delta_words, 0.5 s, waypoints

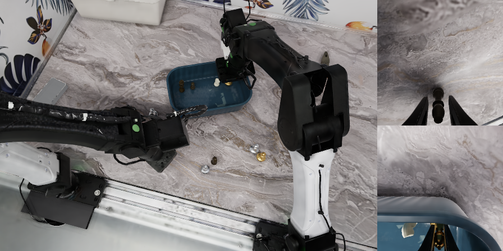R 125 687 463, -3 98 21, 98 -1 18, 12. L -77 687 215, 15 97 17, 75 0 -67, 29. Camera 722, -1 92 40, 100 1 0

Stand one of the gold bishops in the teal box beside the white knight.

R down 2 near 1 tipaway 0 close 12 L left 1 down 2 tipaway 0 close 3
